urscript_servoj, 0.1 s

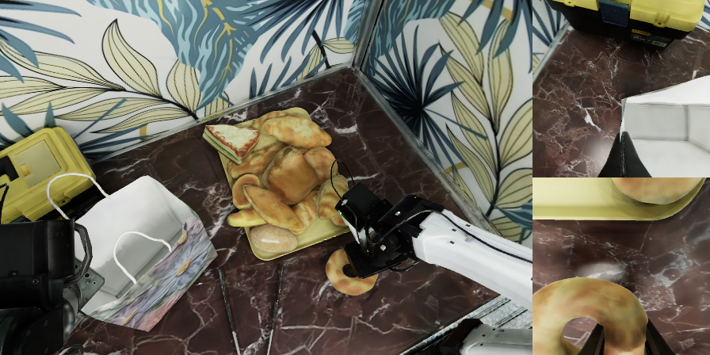R joints 14 83 49 -55 0 19, 222 -248 59, -1 0 -100, -9 -100 1, 31. L joints -21 93 98 -71 -25 -45, 369 239 259, 48 26 -84, 48 -88 0, 2. Camera 159 1 774, 41 -19 -89, -43 -90 -1
servoj([0.2422, 1.4570, 0.8591, -0.9656, 0.0086, 0.3402]) # right
rq_move(171) # right
servoj([-0.3735, 1.6213, 1.7065, -1.2427, -0.4299, -0.7837]) # left
rq_move(249) # left

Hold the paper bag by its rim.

servoj([0.2780, 1.4039, 0.7587, -0.7855, 0.0700, 0.3812]) # right
rq_move(177) # right
servoj([-0.3737, 1.6200, 1.7020, -1.2482, -0.4319, -0.7824]) # left
rq_move(255) # left
